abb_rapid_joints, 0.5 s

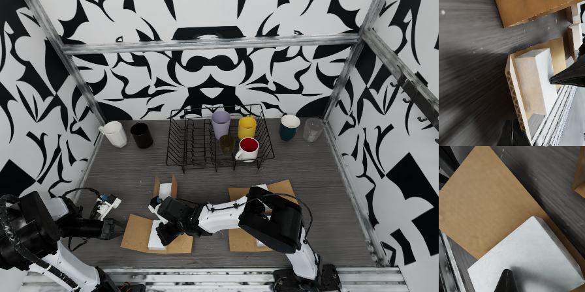R joints 65 116 67 0 -12 27, 186 164 48, 10 68 -73, 69 -58 -44, 0. L joints 31 104 46 -62 47 62, 206 284 49, 7 -80 -59, -32 -58 75, 0. Camera -101 -44 868, 62 -3 -78, -9 -100 -3
T_ROB_R: MoveAbsJ [64.7,116.2,67.1,0.5,-11.5,27.2], vmax, fine, tool0;
T_ROB_R: g_MoveTo 0.0;
T_ROB_L: MoveAbsJ [31.0,104.0,45.6,-62.4,47.1,61.7], vmax, fine, tool0;
T_ROB_L: g_MoveTo 0.0;

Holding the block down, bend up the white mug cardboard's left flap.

T_ROB_R: MoveAbsJ [64.7,118.0,66.4,-2.0,-11.0,27.4], vmax, fine, tool0;
T_ROB_L: MoveAbsJ [21.4,96.8,38.7,-61.2,58.4,53.9], vmax, fine, tool0;
